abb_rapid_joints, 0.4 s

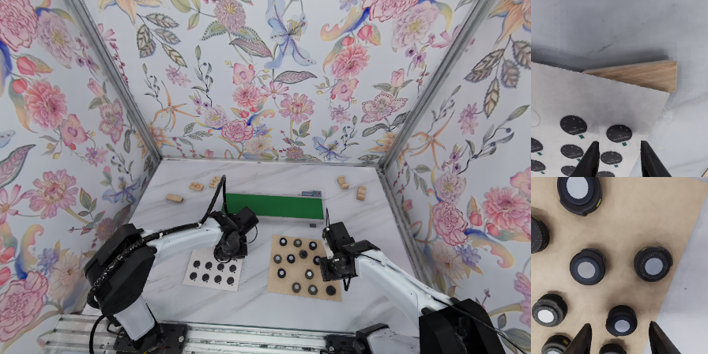R joints 19 77 37 -42 2 8, 212 -235 35, 14 3 -99, 19 -98 -1, 49. L joints -42 103 65 -48 -3 -52, 249 97 40, 9 1 -100, 18 -98 1, 37. Camera -44 -36 809, 65 4 -76, 6 -100 -1
T_ROB_R: MoveAbsJ [18.6,77.0,37.4,-42.3,2.1,8.2], vmax, fine, tool0;
T_ROB_R: g_MoveTo 49.0;
T_ROB_L: MoveAbsJ [-42.4,103.5,64.8,-48.0,-3.0,-51.9], vmax, fine, tool0;
T_ROB_L: g_MoveTo 36.8;

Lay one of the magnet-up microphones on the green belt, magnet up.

T_ROB_R: MoveAbsJ [18.5,78.6,34.5,-38.8,2.2,8.3], vmax, fine, tool0;
T_ROB_R: g_MoveTo 47.9;
T_ROB_L: MoveAbsJ [-42.3,103.8,63.8,-46.3,-3.1,-51.9], vmax, fine, tool0;
T_ROB_L: g_MoveTo 36.7;
